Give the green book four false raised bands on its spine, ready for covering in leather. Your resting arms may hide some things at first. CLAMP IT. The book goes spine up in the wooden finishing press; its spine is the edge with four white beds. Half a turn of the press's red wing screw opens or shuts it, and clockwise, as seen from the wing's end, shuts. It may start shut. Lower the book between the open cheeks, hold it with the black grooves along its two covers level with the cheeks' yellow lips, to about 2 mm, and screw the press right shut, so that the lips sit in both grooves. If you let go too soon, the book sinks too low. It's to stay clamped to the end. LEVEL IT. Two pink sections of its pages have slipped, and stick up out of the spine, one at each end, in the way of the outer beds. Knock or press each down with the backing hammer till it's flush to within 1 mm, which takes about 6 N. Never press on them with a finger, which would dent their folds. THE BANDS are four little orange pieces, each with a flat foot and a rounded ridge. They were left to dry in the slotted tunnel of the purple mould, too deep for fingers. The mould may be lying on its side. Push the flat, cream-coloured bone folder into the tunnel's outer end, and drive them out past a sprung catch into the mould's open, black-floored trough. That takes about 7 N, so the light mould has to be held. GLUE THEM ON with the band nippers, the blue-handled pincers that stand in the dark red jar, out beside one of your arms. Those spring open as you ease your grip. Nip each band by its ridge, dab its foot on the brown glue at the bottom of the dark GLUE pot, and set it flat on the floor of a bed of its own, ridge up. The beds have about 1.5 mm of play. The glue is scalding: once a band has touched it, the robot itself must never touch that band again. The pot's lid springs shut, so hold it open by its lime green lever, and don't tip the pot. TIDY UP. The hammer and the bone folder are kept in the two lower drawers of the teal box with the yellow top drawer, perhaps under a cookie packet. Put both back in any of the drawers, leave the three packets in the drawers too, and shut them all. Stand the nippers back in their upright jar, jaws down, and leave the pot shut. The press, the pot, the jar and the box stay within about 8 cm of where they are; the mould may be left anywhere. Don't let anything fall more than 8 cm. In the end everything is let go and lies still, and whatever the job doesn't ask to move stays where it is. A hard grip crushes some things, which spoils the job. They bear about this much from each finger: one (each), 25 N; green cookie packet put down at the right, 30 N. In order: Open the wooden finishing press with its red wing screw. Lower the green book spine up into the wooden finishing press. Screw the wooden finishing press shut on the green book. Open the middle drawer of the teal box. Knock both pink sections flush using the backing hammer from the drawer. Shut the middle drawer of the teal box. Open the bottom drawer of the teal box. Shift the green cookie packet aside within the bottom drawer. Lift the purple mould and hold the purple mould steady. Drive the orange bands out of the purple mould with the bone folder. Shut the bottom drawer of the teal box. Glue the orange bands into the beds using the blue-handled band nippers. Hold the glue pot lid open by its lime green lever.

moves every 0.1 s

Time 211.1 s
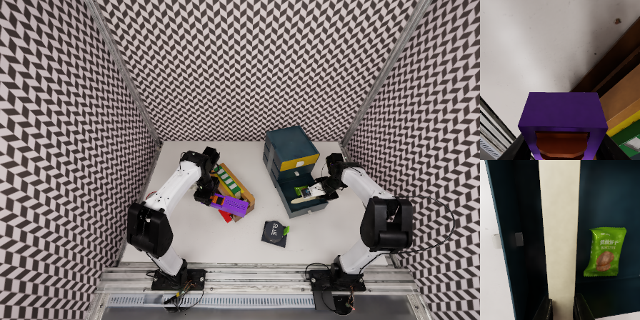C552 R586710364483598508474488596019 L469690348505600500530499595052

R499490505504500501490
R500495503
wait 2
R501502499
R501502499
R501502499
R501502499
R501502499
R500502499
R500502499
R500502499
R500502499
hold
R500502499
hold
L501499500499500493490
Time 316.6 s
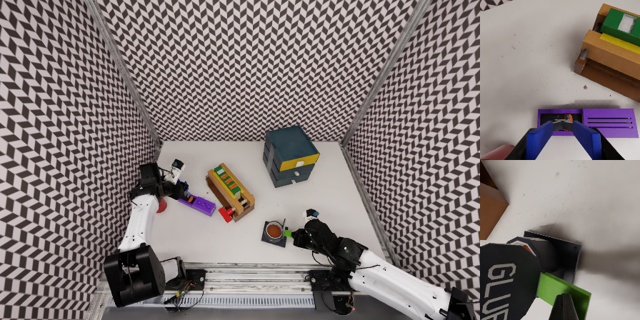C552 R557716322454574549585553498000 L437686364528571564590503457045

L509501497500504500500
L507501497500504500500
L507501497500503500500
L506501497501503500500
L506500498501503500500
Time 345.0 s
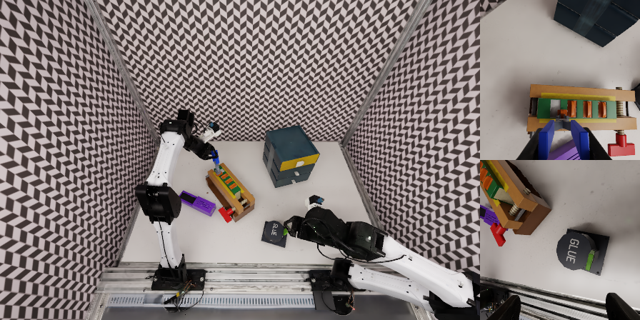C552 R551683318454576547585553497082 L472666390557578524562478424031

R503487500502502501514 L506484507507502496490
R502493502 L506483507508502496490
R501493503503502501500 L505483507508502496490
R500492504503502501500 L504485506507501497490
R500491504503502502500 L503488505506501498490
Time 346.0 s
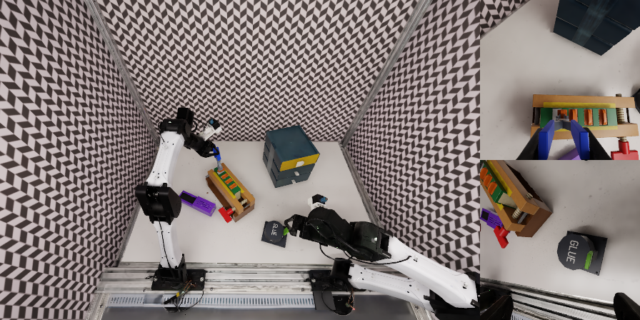C552 R552681318455575549585552497089 L473663392561575528560480422031

R498498501 L499497498
R498499501 L500497498
R498499501 L500497498
L500497498
L499498498
hold
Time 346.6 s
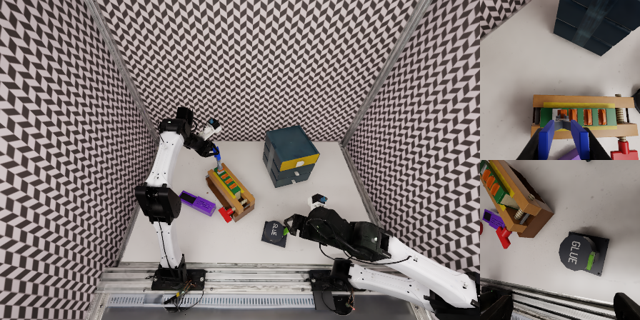C552 R551681319455574549585553497089 L473662392561574528560481422031

hold
L500502500
L500503500
L500503500
L500503500
L499503500
L499503500
L500503500
L499505500
L497507499499500501490
L496509499
L496508499500500502490
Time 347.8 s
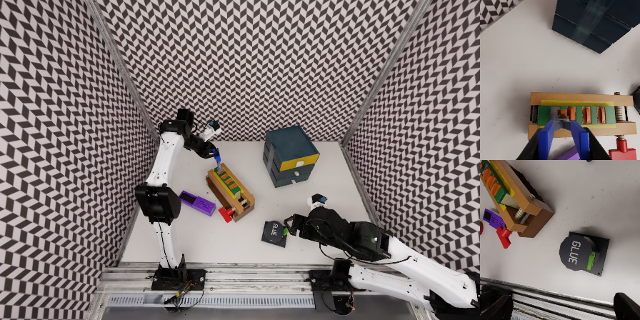C552 R551681319455574549585553498089 L473665391560575526560479423031

L496502501
L496498501503500502490
L496496502503500501490
L496496501503500501490
L496496501503500502490
L497496501503500502490
L497497501
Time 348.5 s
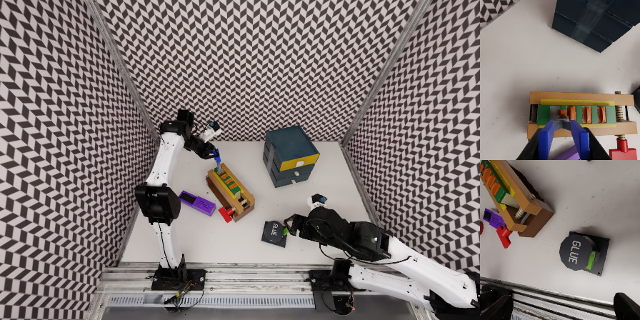C552 R551681318454574549585553498089 L473665391560575526560479423031

L497498501
L498500501
L498502501
L499502501
hold
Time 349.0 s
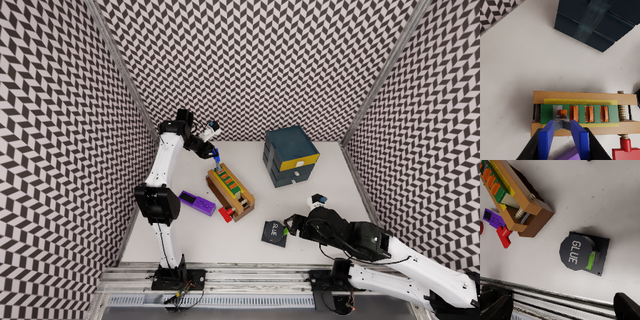C552 R551681318454574549585553498089 L473664391559576528560482422031

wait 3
L500504501498501499490
L500507502
L500508502
L501511503496500499490
L502514503495500499490
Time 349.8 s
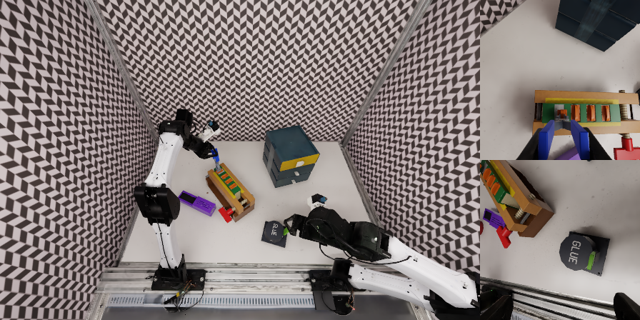C552 R551681318454574549585553498089 L472664391559576528560482422031

L502515504495500499490
L502515504495500499490
L502515504495500499490
L501514503495500499490
L501513503496500499490
L501510502496500499490
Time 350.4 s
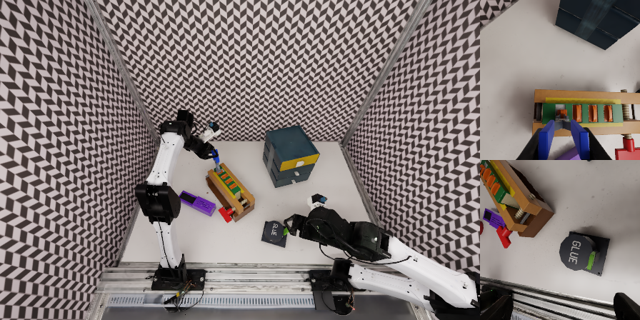C552 R551681318454574549585553498089 L472667392559576526560480423031

L502505501
L502504500
L501503500
L501503499
L501503499
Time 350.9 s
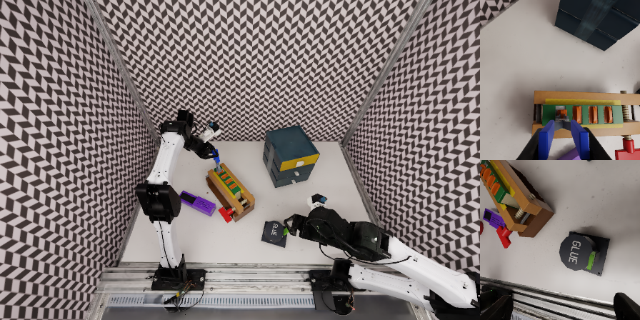C552 R551681318454574549585553498089 L472667392560576526560479422031

L501503499
L500503498
L500503499
L500503498
L500503498
L500503498
L500503498
L500503499
L500503499
L500503499
L500502499
L500502499
L500502500
L500502500
L500498510505500501490
L500495521511501501490
L500494526514501501490
L500493531516501501490
L499493529516501502490
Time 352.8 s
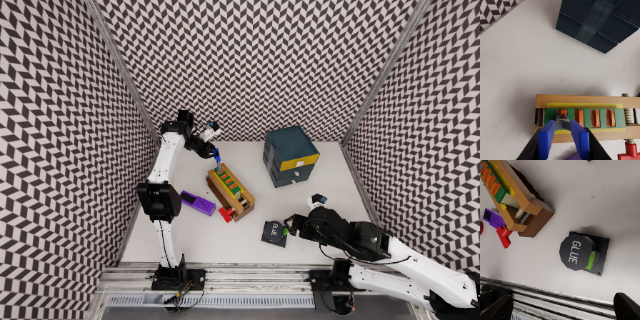C552 R551681318454574549585553498089 L473667394561575527559480422031

L498493529516501502490
L498493529516501502490
L499493528516501502490
L499495524513501502490
L499497520511501502490
L498498516509500503490
L498499514507500503490
L498500511506500502490
L498500508504500502490
L498501508504500502490
L498501505502500502490
L498502503501500502490
L498502503
L498502503
L498502503
L498502503
L498502503
L498502503
L498502503
L498502503
L499501501500500501490
L499500500
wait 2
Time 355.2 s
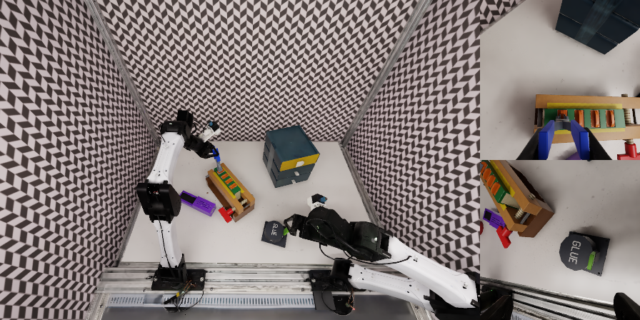C552 R551681318454574549585553498089 L472668394561574527559479422031

L499500501500500500514
L500500501501500500512
L500498501501500500508
L499494501
L499494500
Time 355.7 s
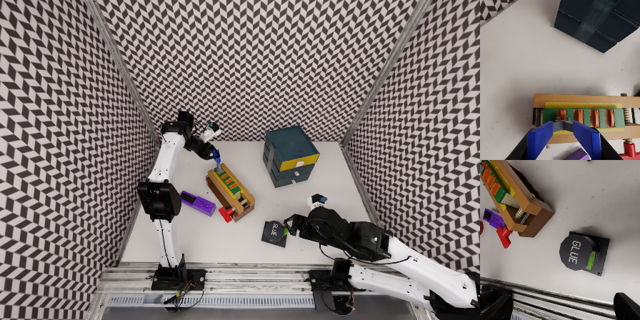C552 R551681318454574549585553498089 L472669394562575525559477423044

L499494500
L499495500
L499495500
L499489499504500501500
L499483497505500501500
L498474495508500500500
L498465493511500500500
L499459491512500499490
L501457490513500499490
L502466493510501498494
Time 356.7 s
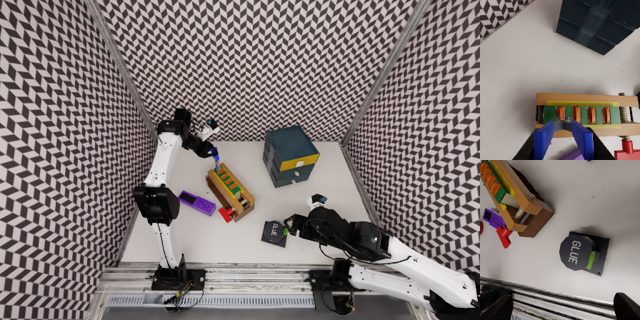C552 R551681318454574549585553498089 L472662392560574530560483422035

L502476496508501498500
L502484499506501498500
L502485499505501498500
L502485499505501498500
L502484499505501498500
L502485499505501498500
L503485499505501498500
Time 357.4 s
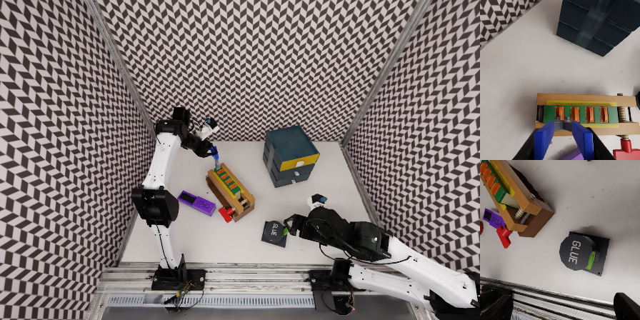C552 R551681318454574549585553498089 L471660391560573532560484422035

L503487500505501498500
L503491501503501498500
L502496502
L501500502
L501502502
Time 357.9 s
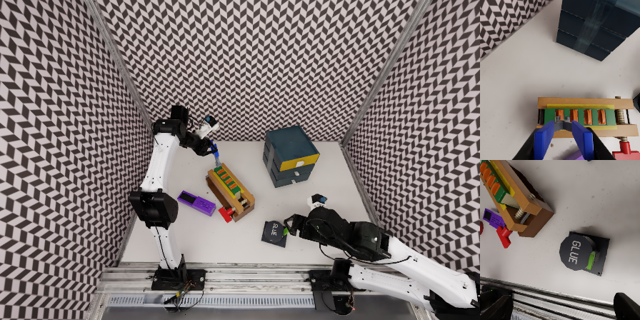C552 R551681318454574549585553498089 L472656390562571534559487421035

L501503502
L501504502
L500504502
L500505501
L500505501
L500505501
L500505501
L499505501
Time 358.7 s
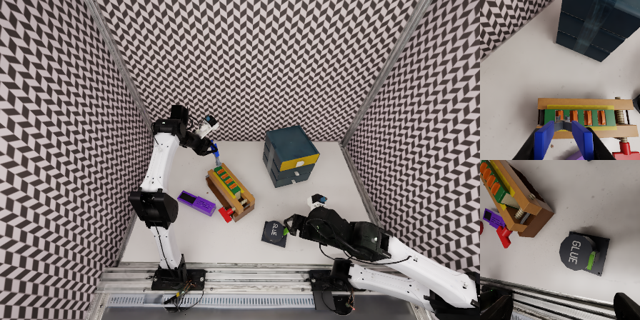C552 R551681318454574549585553498089 L472656391562571534559487421035

L500504501
L500503500
hold
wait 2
L490499506503493501500
L481497511505485502500
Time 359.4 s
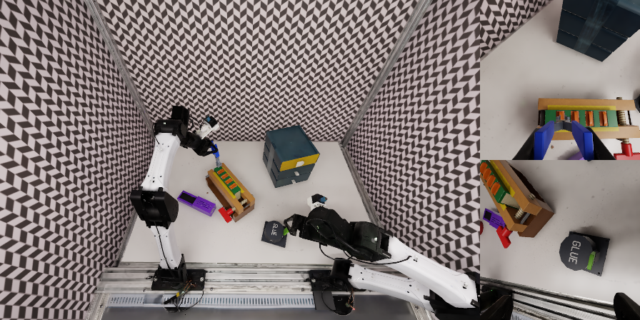C552 R551681318454574549585553498089 L472659392562571534560485422035

L465496502505476503500
L450487493507468504500
L433483479508461505500
L425483473508457506500
L420489470507455506500
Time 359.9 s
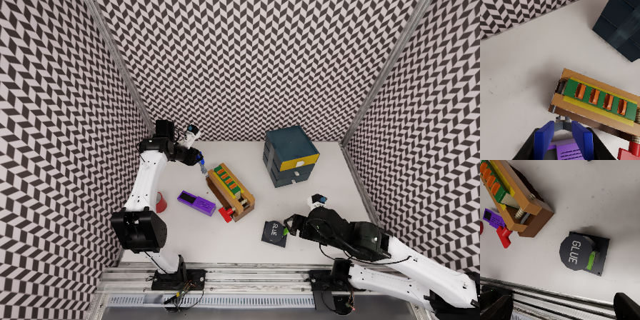C552 R551681318454574549585553498089 L453662382541574554586488450035

L417494470506453507500
L416497470506452507500
L416497469506452507500
L417496468506453507500
L418495467506454507500
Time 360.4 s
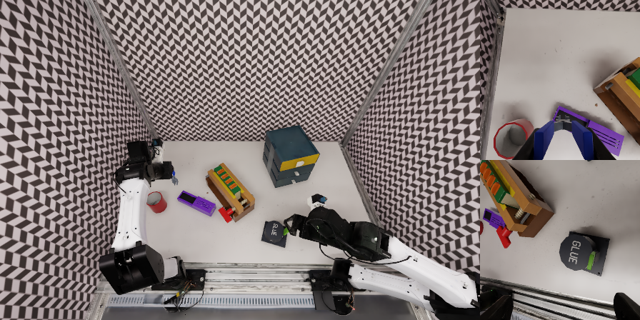C552 R551681318454574549585553498089 L423665368502574567600495503035

L426495469506459507500
L433495471506463507500
L447494480507471507500
L458493486507478507500
L474502490505485505500
